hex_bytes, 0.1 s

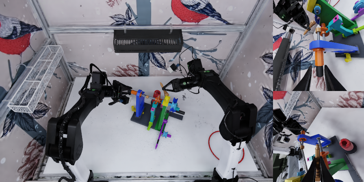R 151 636 559, -87 48 12, 45 66 59, 10. L -42 641 548, 84 39 37, -21 87 -44, 30. Camera 876, 0 76 65, 100 0 0

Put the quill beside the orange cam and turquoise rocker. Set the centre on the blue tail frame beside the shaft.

800800800800800800F188027FD7FC800800800ACB
